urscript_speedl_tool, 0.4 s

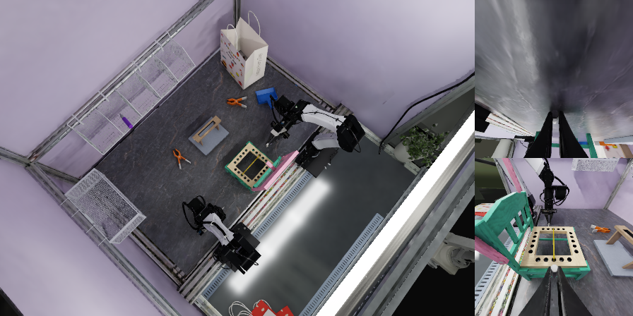R 150 1329 439, -65 31 -69, -73 -1 68, 9. L -83 1484 137, 22 95 22, -75 2 66, 9. Camera 1498, 0 96 27, 100 0 0

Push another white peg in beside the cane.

speedl(in_tool([0.012, -0.002, 0.084, 0.03, 0.00, 0.02]), a=5) # right
rq_move(255) # right
speedl(in_tool([-0.052, 0.003, -0.111, -0.06, -0.10, 0.36]), a=5) # left
rq_move(255) # left
